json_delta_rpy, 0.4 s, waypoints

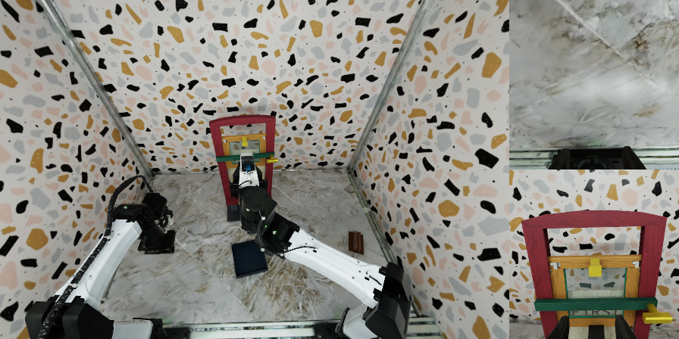R 377 -2 438, 99 9 10, 9 -100 -2, 36. L 238 293 164, 0 0 -100, -1 -100 0, 40. Camera -43 -27 865, 68 0 -73, -2 -100 -2

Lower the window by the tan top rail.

{"right": {"position": {"x": -11.7, "y": -0.7, "z": -11.8}, "rotation": {"roll": -1.4, "pitch": 0.5, "yaw": -0.7}, "grip": 0.39}, "left": {"position": {"x": 0.0, "y": 0.0, "z": 0.1}}}
